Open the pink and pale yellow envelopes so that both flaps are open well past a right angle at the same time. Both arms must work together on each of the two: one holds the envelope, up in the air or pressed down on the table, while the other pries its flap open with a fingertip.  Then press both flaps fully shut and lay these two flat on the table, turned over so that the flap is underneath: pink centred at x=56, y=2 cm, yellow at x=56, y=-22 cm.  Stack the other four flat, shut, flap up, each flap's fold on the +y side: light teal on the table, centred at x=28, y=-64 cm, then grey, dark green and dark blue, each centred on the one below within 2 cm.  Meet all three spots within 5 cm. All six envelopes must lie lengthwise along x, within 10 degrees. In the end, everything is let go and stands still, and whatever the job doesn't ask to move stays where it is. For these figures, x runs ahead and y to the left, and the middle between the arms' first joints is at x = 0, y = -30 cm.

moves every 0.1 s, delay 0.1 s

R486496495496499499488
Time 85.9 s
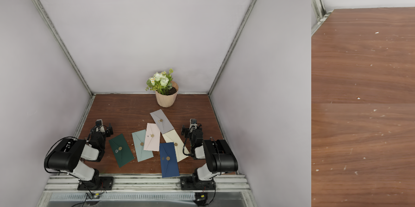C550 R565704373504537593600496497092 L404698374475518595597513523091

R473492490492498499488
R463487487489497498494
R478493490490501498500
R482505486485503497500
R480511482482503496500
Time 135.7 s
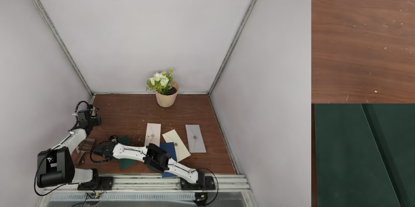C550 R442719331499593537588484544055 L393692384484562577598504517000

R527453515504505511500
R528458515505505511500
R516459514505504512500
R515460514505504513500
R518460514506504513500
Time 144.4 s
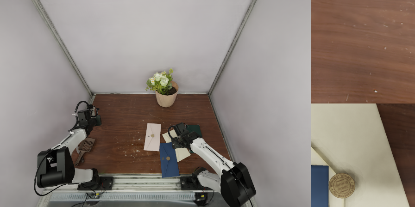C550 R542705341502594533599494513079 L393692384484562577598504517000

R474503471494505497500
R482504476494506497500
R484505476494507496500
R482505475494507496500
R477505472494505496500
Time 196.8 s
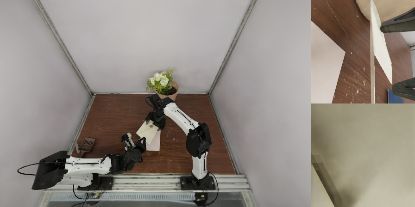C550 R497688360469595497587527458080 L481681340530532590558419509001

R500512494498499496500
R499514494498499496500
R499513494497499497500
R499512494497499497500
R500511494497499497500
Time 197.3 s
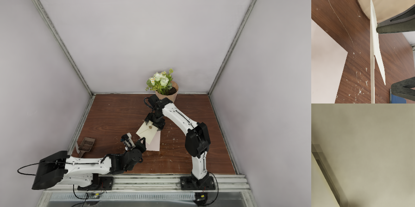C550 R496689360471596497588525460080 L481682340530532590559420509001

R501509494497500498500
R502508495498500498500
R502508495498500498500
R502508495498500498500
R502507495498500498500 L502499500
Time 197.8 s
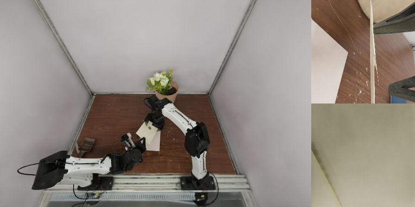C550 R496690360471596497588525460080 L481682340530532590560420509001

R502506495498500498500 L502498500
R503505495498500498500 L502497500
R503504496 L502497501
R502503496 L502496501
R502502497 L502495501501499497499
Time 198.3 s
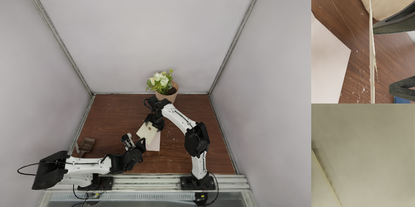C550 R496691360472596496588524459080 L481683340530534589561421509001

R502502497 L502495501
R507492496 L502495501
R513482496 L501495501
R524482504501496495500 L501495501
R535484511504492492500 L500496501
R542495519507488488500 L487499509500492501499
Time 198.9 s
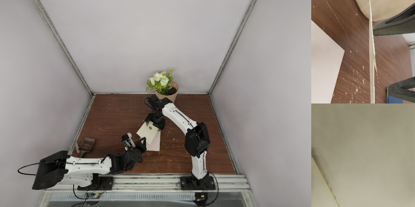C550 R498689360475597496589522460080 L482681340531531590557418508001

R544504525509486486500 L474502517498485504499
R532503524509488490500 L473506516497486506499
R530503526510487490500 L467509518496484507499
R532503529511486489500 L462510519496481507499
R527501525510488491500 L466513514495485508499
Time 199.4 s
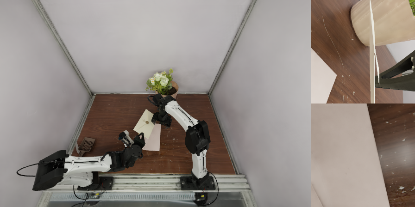C550 R511692366490600499596509474080 L476676346519527594550415514001

R531504529511488491500 L475517506499497531499
R532505532512486490500 L484521499501509554499
R526502529511489492500 L487521497500511553499
R528502534513488491500 L489521497501514563499
R530504536514487490500 L489521497502517571499
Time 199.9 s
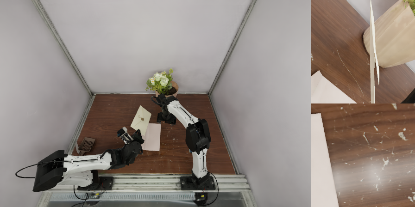C550 R521696372504600505599497488080 L472674349509525596571430511001

R525502531512489492500 L490520497501515561499
R517496526510493496500 L490520497502517568499
R507490521509496499500 L490520497503519575499
R503490516507497501500 L490520497504522584499
R503490514506499501500 L490520497505523589499
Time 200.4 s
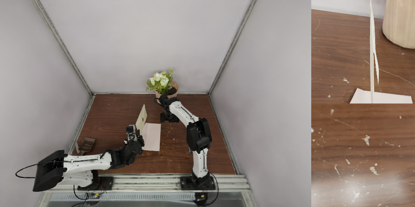C550 R527699378511599512599489498080 L474674349511522597599491491001

R503491512505499502500 L488524511502519576499
R502491511505500502500 L485528525500514562499
R501491509504500502500 L487528525497510544499
R499491506503500501500 L492532527495511537499
R498492504 L496531528494512533499
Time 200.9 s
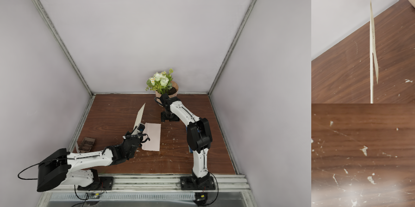C550 R528698380511598515599489499080 L471678357507522597580558481001

R498493502 L498530524494510527499
R499496500 L498530526493510527499
R500497499 L500528528494511527499
R500497499 L499527524493510523499
R500498499 L497530527493510524499
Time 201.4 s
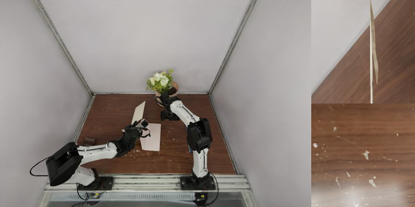C550 R528697381510598517599490499080 L468683369506524597560577477001

R500498499 L499530528493511526499
R500498499 L500529524493509522499
R501498499 L498531526492509524499
R501498499 L498532528492510525499
R501498499 L498530524492509522499
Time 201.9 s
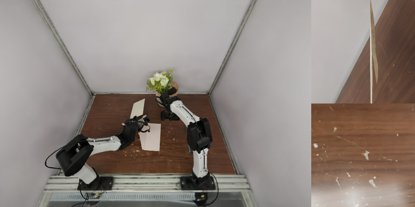C550 R528697381510598517600490499080 L466687383504525597537589475001

L496533526492509523499
L497534527492510525499
L498532523492509521499
L497535523491509521499
L499536519491509519499
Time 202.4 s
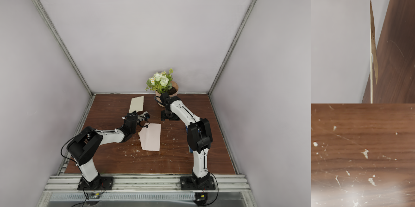C550 R528696381510598517600490499080 L463692395501526597517595475001

L500537520491508518499
L499537514491507516499
L501538507491507512499
L502538503491506508499
L502538501491505506499
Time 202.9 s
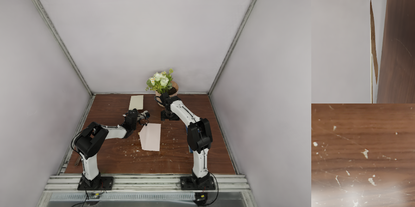C550 R528696381510598517599490499080 L461696403501526597502597474001

L501537500491505505499
L500535500491504504499
L500534500491504504499
L501535499491504504499
L501536498490504504499
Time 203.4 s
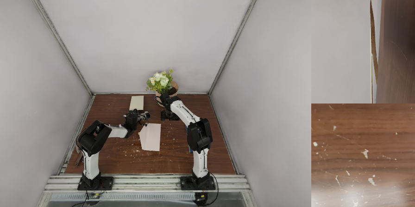C550 R528696381510598517599490499080 L461700405501525597499597475001

L501534497490504504499
L500531496490504503499
L500529496490504503499
L500529495490503503499
L500529495490503503499
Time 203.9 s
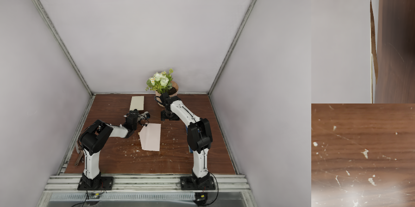C550 R528696381510598517599490499080 L462701405501525597499597475001

L500530495490503504499
L499528494490503503499
L499523495492502503499
L499514496494501502499
L499509496497500501499
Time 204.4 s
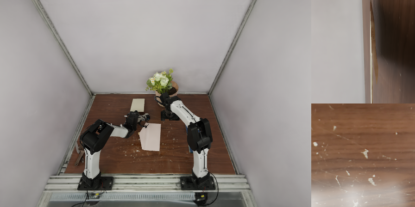C550 R528696381510598517599490499080 L462707405503531595496595469001

L499506497
L499506497
L499506497
L499505497
L499505498
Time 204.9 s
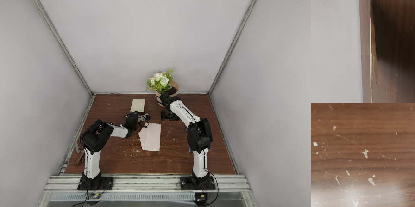C550 R528696381510598517599490499080 L462707404503532595497595468001

L499505498
L499505498
L499505498
L499505498
L499505498
L499505498
L499504498
L499504498
L500504498
L499504498
L499513496491501501523
L499522493483501501523
L501525492478500500516
L503516497479499496500
L505503505487498494500
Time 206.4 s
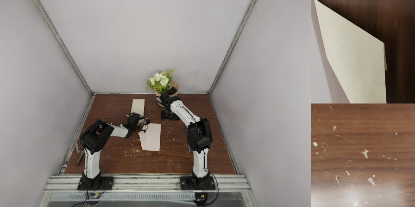C550 R528696381510598517599490499080 L460720398502552585490585448023

L504499508493498494500
L504499508499498494500
L505498510502499494500
L504496503503499495500
L504493496502499496500
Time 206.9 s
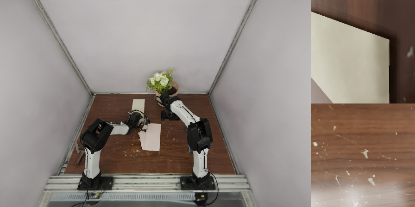C550 R528696381510598517599490499080 L461723398502561579493579439023

L503492489502499497500
L502490483
L501487479
L503484477
L503472477
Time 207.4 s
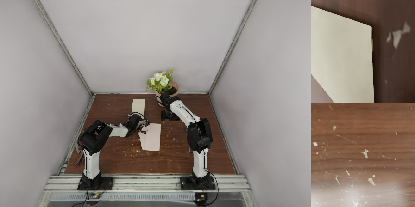C550 R528696381510598517599490499080 L460722392501561579494579439023

L504460477502500497500
L505459486503500496500
L510450489506500494500
L513445488508501493500
L514447488508501494500
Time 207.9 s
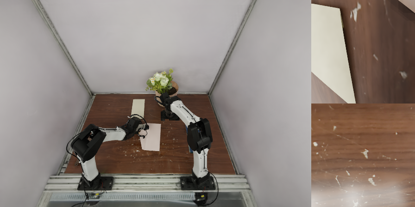C550 R528696381510598517599490499080 L460718382502566575490575435023

L521455484508503493500
L526465481507505493500
L531473475505508493500
L525472484506506493500
R486503495 L527470486507506491500
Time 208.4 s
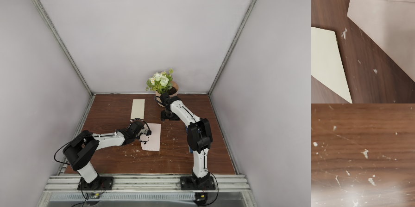C550 R528696381510598517599490499080 L467714368509568573482573434023

R472505490 L531471485507507490500
R461507487 L537473478506509490500
R467508489 L533473484506507489500
R469511489498503499500 L533472485506507489500
R470516488496504498500 L534473483505507488500
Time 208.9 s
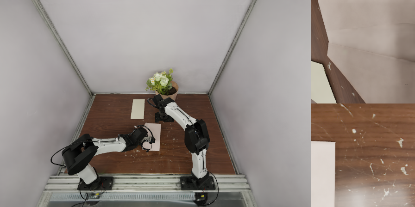C550 R516695378508598519600491502080 L475714358517569570475572435023

R465519486496504498500 L539473478505509488500
R471519486496503497500 L535473483505507488500
R471518485496503497500 L534473483504507488500
R471517487496504497500 L535473482504508488500
R466518486496503497500 L540474476503510488500
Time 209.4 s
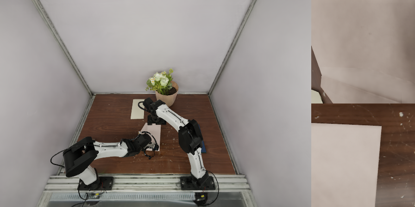C550 R503697374508598519600492501080 L484715348525571566469571436023

R474518486496503497500 L536474481503508488500
R473519484495503496500 L535477485503507488500
R472519484495503496500 L536480487503506487500
R467519484496503496500 L539482486503506487500
R475520483496502496500 L537482489503506488500
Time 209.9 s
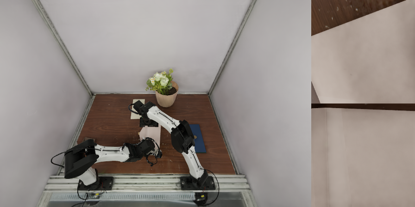C550 R488699370507598518600493500080 L492717337535572560462570439023

R480519484495503495500 L533483498503503488500
R486518488496503495500 L530482507504500487500
R485517490496503496500 L530481510504500486500
R490519489496503495500 L531479510504500486500
R491518488496502495500 L531475510505500485500
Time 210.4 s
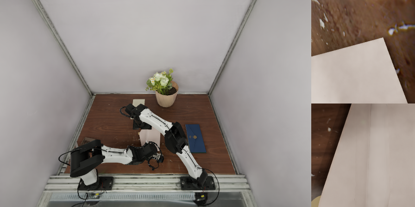C550 R479701366508598518600493499080 L494722334535574558458567439023

R493518489496501495500 L530474511505500485500
R495517491496501495500 L529475510505500486500
R495517493496501495500 L528476510505500487500
R495517492496501495500 L527478509504500488500
R495518491496501495500 L526479509504500488500
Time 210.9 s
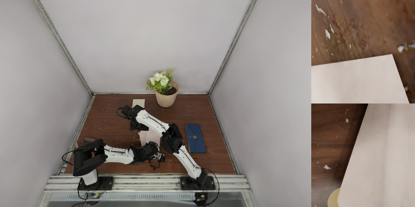C550 R475701365508598517600493498080 L497722335537572559460569440023

R499518491496501495500 L524479508504500489500
R501517493496501495500 L522479507504500489500
R503517494496501495500 L521479507503500490500
R503516495497501495500 L521479507503500490500
R503517495497501495500 L520479507503500490500
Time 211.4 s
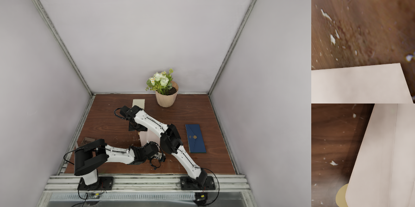C550 R473701364508598517600492498080 L498722336538571559461570440023

R503517495497501496500 L518480506503500490500
R502515496497500496500 L514482505503500492500
R502510497498500497500 L509487503502500494500
R502505498 L506490502502499496500
L503493501
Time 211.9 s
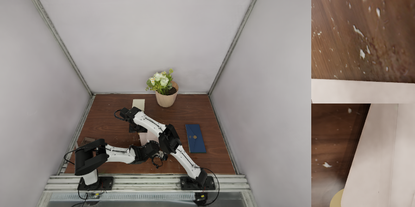C550 R474706363512598514599488498080 L502719337543567560466574442023

R500498500 L501494500
R500498500 L500496500
R500498500 L499496501
R500498500 L499496501
R500498500 L499497501
R500498500 L499498501
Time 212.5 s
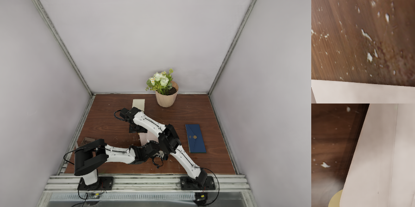C550 R474706363512598514599488498080 L503717337544566561468575442023

R500498500
hold
hold
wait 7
R500508499496501501500 L498507497499501500476
R501518498492501501500 L496513494499501500476
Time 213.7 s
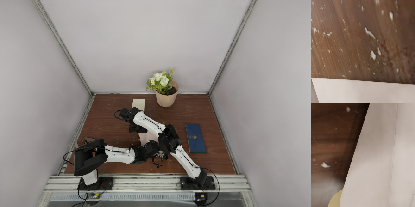C550 R474706363512598514599488498080 L503717337544566561468575442015

R502526498493501501500 L494517493499501500492
R502533497493500500500 L491522492
R504538498495500500500 L489525492
R501534502497500502500 L489526493
R505522504498500503500 L490528493
